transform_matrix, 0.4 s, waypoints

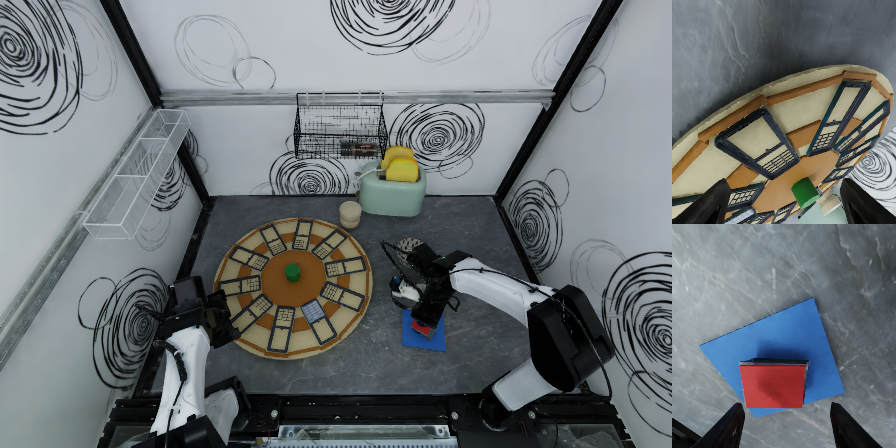R 233 -179 68, 1 0 -100, 85 -52 0, 63. L 216 356 97, 49 -2 -87, 80 41 44, 76. Camera -123 66 885, 64 0 -77, 0 -100 0
right matrix: 0.523 0.852 0.006 0.233 0.852 -0.523 0.001 -0.179 0.004 0.005 -1.000 0.068; gripper: 0.063
left matrix: -0.353 0.797 0.490 0.216 0.910 0.415 -0.020 0.356 -0.219 0.438 -0.872 0.097; gripper: 0.076

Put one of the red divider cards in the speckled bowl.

right matrix: 0.520 0.854 -0.010 0.230 0.854 -0.520 -0.009 -0.181 -0.012 -0.004 -1.000 0.066
left matrix: -0.648 0.672 0.358 0.213 0.593 0.740 -0.316 0.350 -0.477 0.007 -0.879 0.067; gripper: 0.074
